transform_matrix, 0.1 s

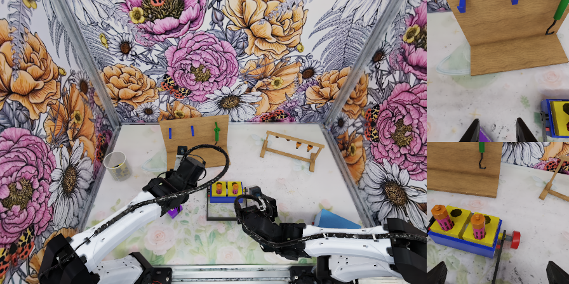R 221 -74 140, 90 16 -40, 22 -97 9, 92. L 298 169 199, 76 7 -64, 2 -100 -9, 34. Camera -134 67 880, 65 -1 -76, -1 -100 0
right matrix: 0.379 0.216 0.900 0.221 0.168 -0.972 0.163 -0.074 0.910 0.090 -0.404 0.140; gripper: 0.092
left matrix: 0.649 0.020 0.761 0.298 -0.052 -0.996 0.071 0.169 0.759 -0.086 -0.645 0.199; gripper: 0.034

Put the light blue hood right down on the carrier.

right matrix: 0.446 0.378 0.812 0.207 0.329 -0.912 0.244 -0.103 0.832 0.159 -0.531 0.121; gripper: 0.093
left matrix: 0.650 0.020 0.760 0.298 -0.053 -0.996 0.072 0.169 0.758 -0.087 -0.646 0.199
